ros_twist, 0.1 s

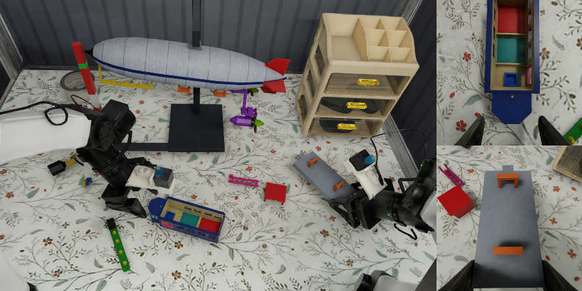R 242 -329 65, 60 41 -69, 56 -83 0, 66. L 242 113 48, -17 -47 -87, -95 30 2, 58. Camera -122 2 696, 63 -6 -78, -4 -100 5

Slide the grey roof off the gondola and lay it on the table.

right_twist: {linear: {x: 0.004, y: -0.029, z: -0.006}, angular: {x: -0.03, y: 0.04, z: -0.15}}
right_gripper: {position: 0.055}
left_twist: {linear: {x: -0.001, y: -0.003, z: -0.001}, angular: {x: 0.00, y: 0.00, z: 0.00}}
left_gripper: {position: 0.058}
